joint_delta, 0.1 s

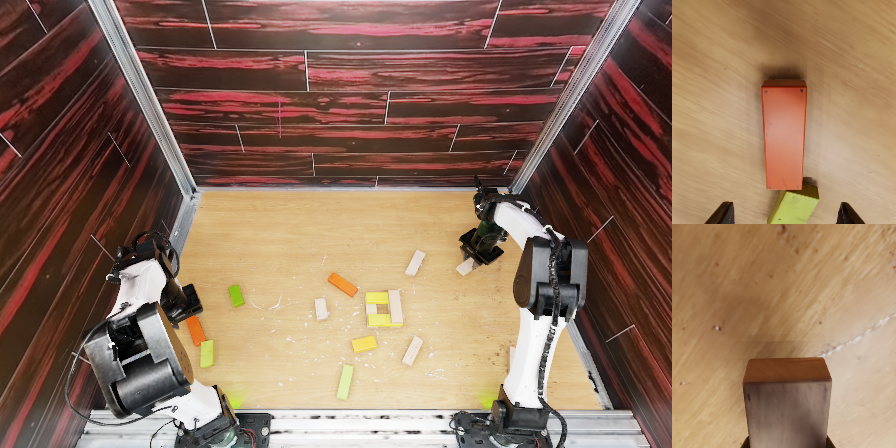R joints -5 125 100 -66 0 52, 414 -331 47, -2 1 -100, -83 -56 1, 29. L joints 28 89 60 -61 0 -3, 230 426 77, -1 0 -100, 51 -86 -1, 49. Camera -109 62 881, 62 0 -78, 0 -100 0

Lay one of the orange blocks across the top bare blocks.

R500477504481501501490 L500500500500500500501
